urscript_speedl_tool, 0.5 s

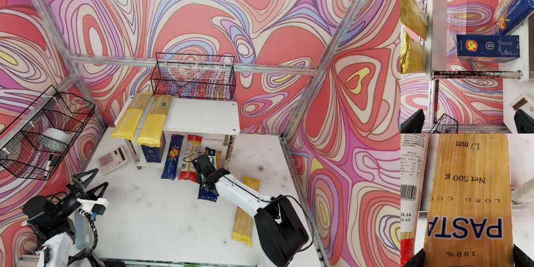R 63 750 435, 8 79 61, 99 -2 -11, 76. L -366 631 342, 55 1 84, 1 100 -1, 94. Camera 861, 2 74 68, 100 -2 0

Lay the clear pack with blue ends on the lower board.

speedl(in_tool([0.068, -0.003, 0.083, 0.01, 0.03, 0.01]), a=5) # right
rq_move(159) # right
speedl(in_tool([0.000, 0.000, 0.000, 0.00, 0.00, 0.00]), a=5) # left
rq_move(0) # left
